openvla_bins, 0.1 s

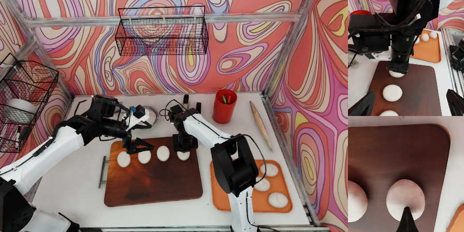R 45 152 890, 0 60 80, 100 -3 3, 0. L -90 74 727, 88 24 41, 15 68 -72, 98. Camera 854, -4 -63 -78

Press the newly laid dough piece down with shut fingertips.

128 122 120 128 128 128 0 128 128 128 128 128 128 255
